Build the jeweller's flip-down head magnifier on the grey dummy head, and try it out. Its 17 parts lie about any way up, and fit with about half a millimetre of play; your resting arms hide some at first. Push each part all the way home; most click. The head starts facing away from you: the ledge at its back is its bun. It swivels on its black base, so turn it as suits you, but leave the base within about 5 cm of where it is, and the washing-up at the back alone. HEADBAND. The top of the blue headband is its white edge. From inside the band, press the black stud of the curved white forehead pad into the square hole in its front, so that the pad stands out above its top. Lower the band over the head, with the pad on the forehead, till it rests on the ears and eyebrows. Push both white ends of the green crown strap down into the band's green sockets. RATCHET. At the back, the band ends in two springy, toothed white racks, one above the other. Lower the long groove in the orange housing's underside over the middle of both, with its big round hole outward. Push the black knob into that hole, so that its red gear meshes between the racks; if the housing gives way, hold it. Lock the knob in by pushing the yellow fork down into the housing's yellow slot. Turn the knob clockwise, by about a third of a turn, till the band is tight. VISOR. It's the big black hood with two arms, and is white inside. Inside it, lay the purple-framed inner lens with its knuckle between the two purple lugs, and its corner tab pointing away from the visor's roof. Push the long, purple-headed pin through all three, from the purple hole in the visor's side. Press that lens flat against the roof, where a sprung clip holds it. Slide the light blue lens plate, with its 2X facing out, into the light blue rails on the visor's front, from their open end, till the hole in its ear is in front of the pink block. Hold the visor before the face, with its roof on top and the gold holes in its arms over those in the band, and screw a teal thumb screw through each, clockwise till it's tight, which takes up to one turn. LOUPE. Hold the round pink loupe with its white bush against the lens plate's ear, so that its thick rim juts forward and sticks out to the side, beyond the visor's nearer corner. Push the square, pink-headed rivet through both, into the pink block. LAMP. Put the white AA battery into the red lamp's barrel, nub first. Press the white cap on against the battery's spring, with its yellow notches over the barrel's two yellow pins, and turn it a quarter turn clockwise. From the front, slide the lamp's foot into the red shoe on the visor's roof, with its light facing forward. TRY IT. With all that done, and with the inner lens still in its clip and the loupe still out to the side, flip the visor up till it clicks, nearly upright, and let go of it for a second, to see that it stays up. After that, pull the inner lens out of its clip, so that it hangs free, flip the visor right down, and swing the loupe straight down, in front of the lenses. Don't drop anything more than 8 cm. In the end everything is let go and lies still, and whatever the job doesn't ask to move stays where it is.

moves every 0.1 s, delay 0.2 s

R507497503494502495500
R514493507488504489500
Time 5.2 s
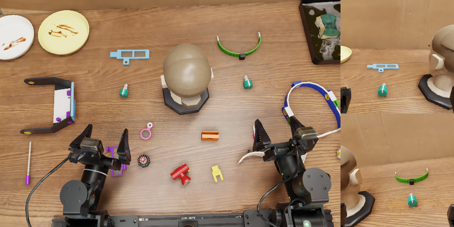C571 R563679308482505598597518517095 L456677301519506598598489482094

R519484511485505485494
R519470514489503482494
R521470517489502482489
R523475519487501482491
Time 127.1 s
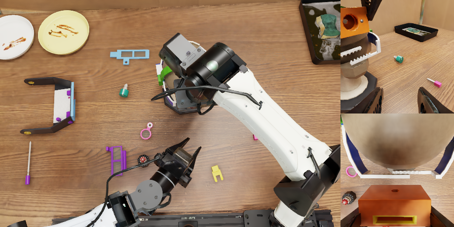C571 R510670318495598521599502514052 L510680291562513578578500438034

R503499504505500497490
R502497505505500498490
R502496505505500498490
R502496505505500498490
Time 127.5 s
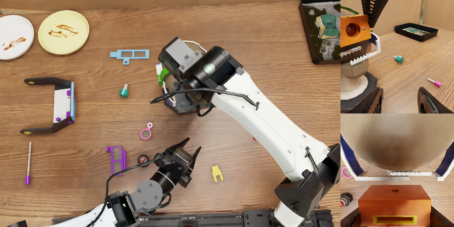C571 R511673317496598521599501514052 L510680291562513578578500438034

R502496504505500498490
R502496504505500498490
R502496503504500498490
R502497503
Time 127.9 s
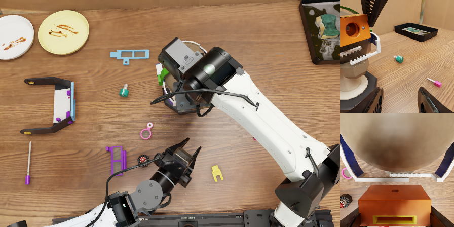C571 R511673318497597522599500514052 L510680291562513578578500438034

R501499502
hold
hold
hold
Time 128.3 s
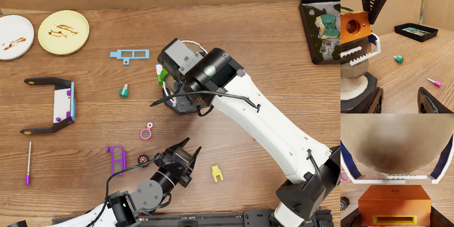C571 R511672319498597526599498514052 L510680291562513578578500438034

hold
R499503500500501502490
R499506501501501502490
R500509499501502502490
R501510498
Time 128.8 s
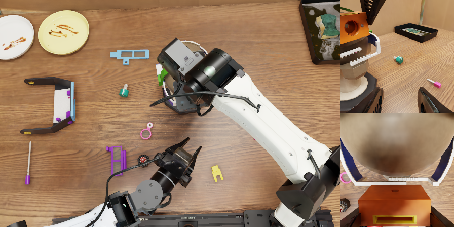C571 R511672319497596527599499514052 L510680291562512578578500438034

R502510498
R501509498
R501506498
R501503499
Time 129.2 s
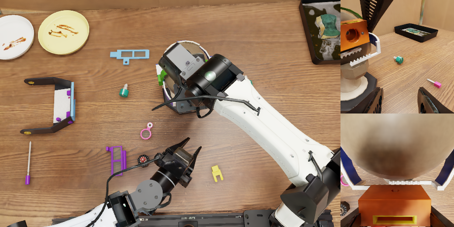C571 R511675319496596528599500514052 L510680291562512578578500438034

hold
hold
hold
hold
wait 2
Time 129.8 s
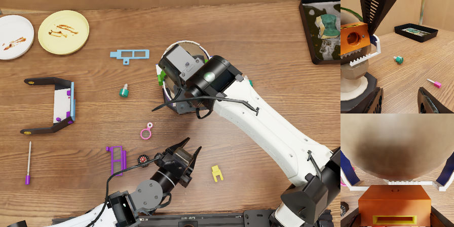C571 R511676319496596528599500514052 L510680291562512578578500438034

R501502499
R501504499
R501503499
R501502500
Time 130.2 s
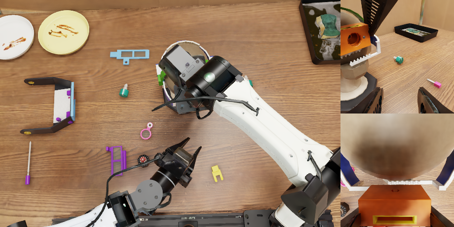C571 R511676319497596528599500513052 L510680291562512578578500438034

hold
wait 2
R500502501
R500505501
R500506501
